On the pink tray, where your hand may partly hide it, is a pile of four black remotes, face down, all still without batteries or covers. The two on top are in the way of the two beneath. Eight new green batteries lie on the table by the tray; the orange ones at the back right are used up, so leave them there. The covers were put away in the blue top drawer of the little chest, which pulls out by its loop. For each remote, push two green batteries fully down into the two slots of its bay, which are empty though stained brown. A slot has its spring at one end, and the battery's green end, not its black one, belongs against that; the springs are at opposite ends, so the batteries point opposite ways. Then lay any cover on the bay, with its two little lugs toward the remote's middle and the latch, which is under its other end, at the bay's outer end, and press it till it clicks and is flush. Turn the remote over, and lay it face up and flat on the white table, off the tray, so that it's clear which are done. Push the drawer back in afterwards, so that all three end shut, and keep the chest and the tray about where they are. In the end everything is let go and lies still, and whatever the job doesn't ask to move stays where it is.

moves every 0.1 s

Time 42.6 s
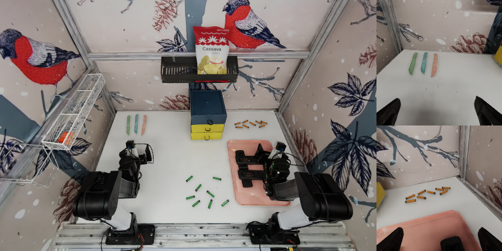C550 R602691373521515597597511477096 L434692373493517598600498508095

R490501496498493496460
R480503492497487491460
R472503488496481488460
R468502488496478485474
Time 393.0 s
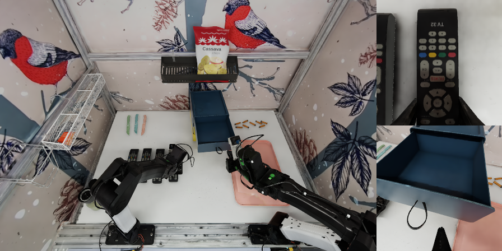C550 R544674353470551581594500535000 L479719357500588548600499501048

L497505494497500501490
L498505494497500501490
L498505494497500501490
L498505494497500501490
L498500497498500501490
L499496500500500500490
L499496499
L499497499
L499497499500500500521
L499497499500500500521
L501495501501500500516
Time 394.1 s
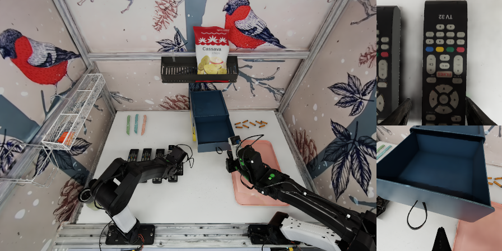C550 R544674353470551581594500535000 L478720355497589546600502502067

L506493506503501497500
L506494506503501497500
L506494506503501497500
R500499504 L506491506503501497500
R500499508 L506489506503501497500
R499499516 L505486506503501497500
R496496522 L506484506503501497500
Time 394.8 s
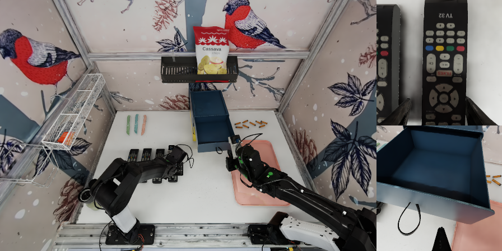C550 R545676356473553580595499532000 L478720355497589545600502502067

R493492529 L506480507503501498500
R491490533502497501500 L506476509505501497500
R490490538503496501500 L507470512506500497500
R490490541503496501500 L508464514507500496500
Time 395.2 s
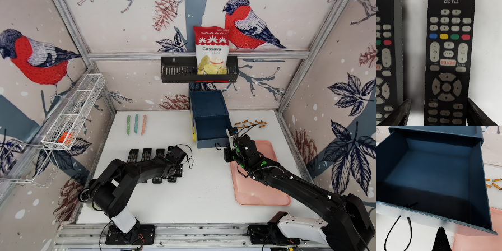C550 R544676367474554580595500531000 L476719352496592539600504501067

R490490544504496501500 L510459518509500495500
R489490545504495501500 L511457519510500495500
R491490531504495501500 L510464518510500495500
R491490532503495501500 L510464518510500495500
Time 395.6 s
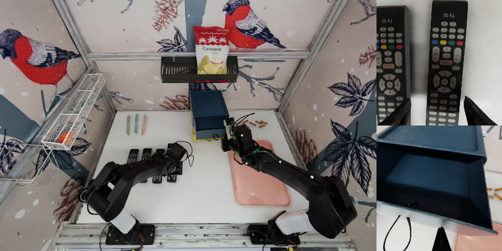C550 R543676380474554580595500531000 L476714352496592539600504501067

R491490535503495501500 L509463518510500495500
R492490530503496501500 L510464519510500495500
R492492529503496501500 L511462520511500494513
R493492526503496501500 L510464518510500495513
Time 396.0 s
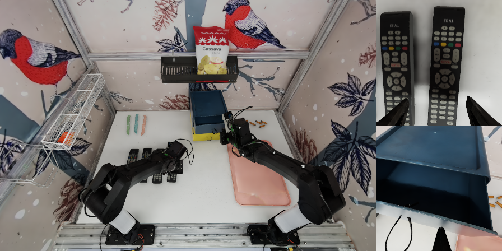C550 R541676389473553580595500531000 L476710352495592539600505501076

R493492529503497501500 L510464518510500495507
R494493521503497500500 L510467518510500495500
R495493517502497500500 L510468518511500494500
R495493516502497500500 L509470518511500495500
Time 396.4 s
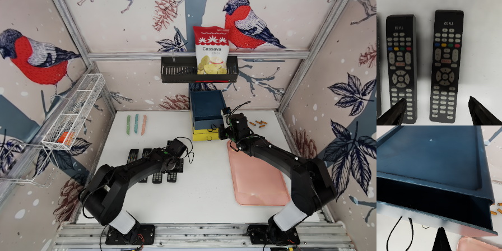C550 R540676395473553581595500531000 L476707352495592538600505501080

R495494517502497500500 L510469519511500494500
R496496514501497500500 L511469520511500494500
R496497512501497500500 L511469520511500494500
R496497511501497500500 L511469519511500494500
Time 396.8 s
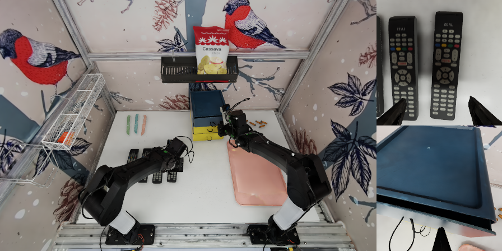C550 R540675400473552581595501531000 L476705352495592538600505501080

R496497511501497499500 L510470519511500494500
R496497511501496499500 L510470519512500494500
R497498508501496499500 L511471519512500494500
R497498505500497500500 L511472519512500494500
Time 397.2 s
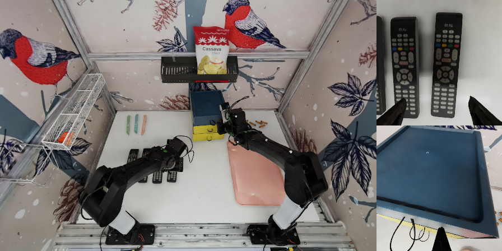C550 R540675402473551581595500532000 L476704352495592538600505501080

R498499503 L510473520512499494500
R498499502 L511473520512499494500
R498499502 L511473520512500494500
R498499502 L511473520512500494500
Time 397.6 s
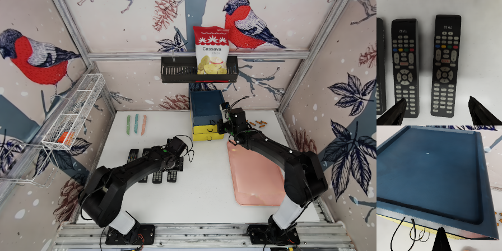C550 R539675402472551581595501532000 L477703353496592540600504501080

R498499502 L510477518511500495500
R498500502 L507485514508499496500
L503494508504500499500
L501498504
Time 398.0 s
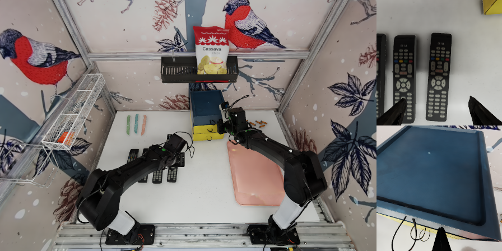C550 R539675403471552580594500534000 L479698356499589546600500502080

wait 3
L500502499
L500502499
L500502499
L500502499
L500502499
L500502499
L500502499
L499502499
L499502499
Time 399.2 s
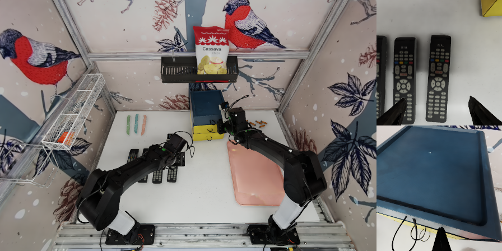C550 R539675403471552580594500534000 L479697357499588547600500501080

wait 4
R505497488
R510495477
R514494466
R517490459
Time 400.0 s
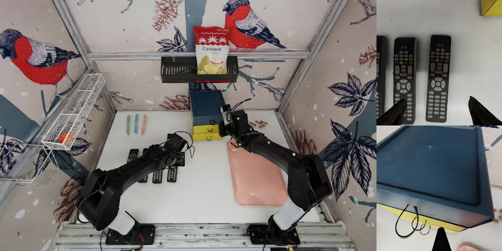C550 R541674398471551581594500534000 L479697357499588547600500501080

R516488461500500500540
R514493464499500499540
R512501468497499499540
R509508475496499498521
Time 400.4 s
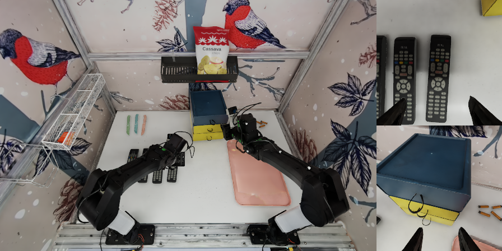C550 R545668390470547583594501534052 L479697357499588547600500501080

R508510477495499498514
R508511478495500497500
R509509477495500497500
R509509477495500497500
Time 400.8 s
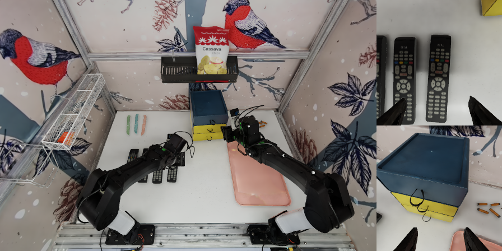C550 R546668387470547583594501534060 L479697357499588547600500501080

R508509477495499497500
R508512477494499497500
R508513477494499497500
R507513480494500497500
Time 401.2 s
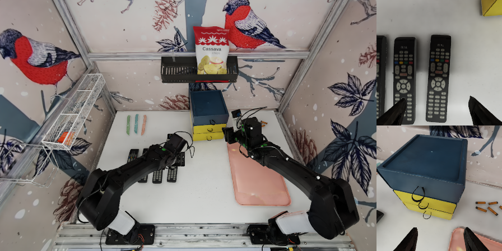C550 R547667385469546583594501534060 L479697357499588547600500501080

R506514482494500497500
R505514485494500497500
R504515485494500497500
R504514486494500497500
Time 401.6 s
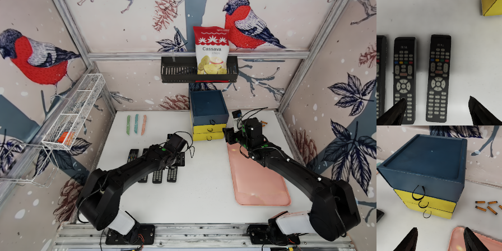C550 R547667384470546583594501534060 L479697357499588547600500501080

R505514486494500497500
R505511489495500497500
R503508492496500498500
R502505496
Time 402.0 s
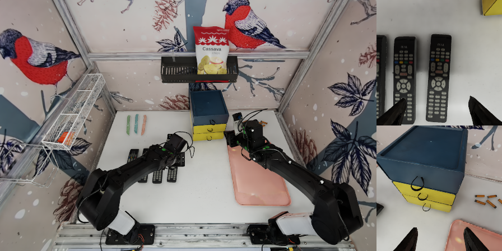C550 R549670381471550581594500534060 L479698357499588547600500501080

R501503498
hold
hold
hold
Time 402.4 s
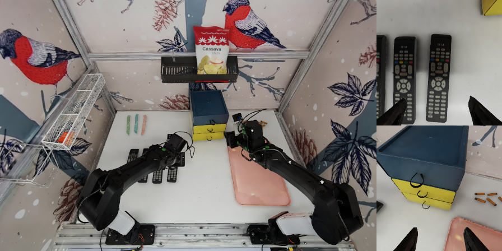C550 R549670380471552580594500534060 L479698357499588547600500501080

hold
hold
hold
hold
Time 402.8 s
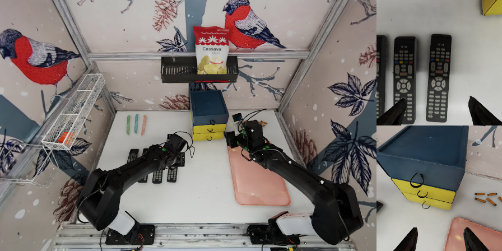C550 R549670380471552580594500534060 L479698357499588547600500501080

hold
hold
hold
hold
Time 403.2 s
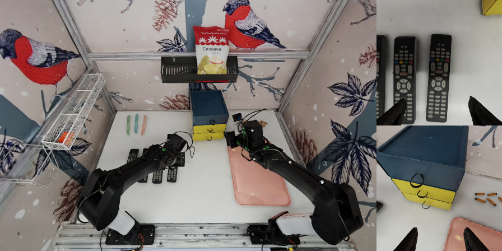C550 R549670380471552580594500534060 L479698357499588547600500501080

hold
hold
hold
hold
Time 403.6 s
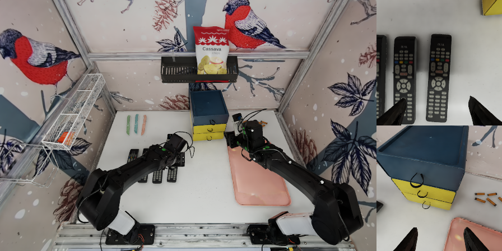C550 R549670380471552580594500534060 L479698357499588547600500501080

done
